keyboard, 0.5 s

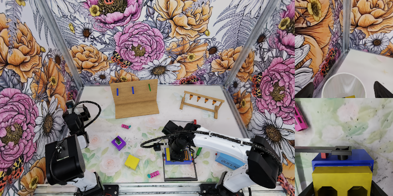R 133 798 299, -17 99 1, 0 -1 100, 69. L -403 708 523, -39 14 91, 92 0 39, 81. Camera 880, 0 76 65, 100 0 0

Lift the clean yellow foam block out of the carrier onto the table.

R> a17 w50 k1 e1 x10 L> x1
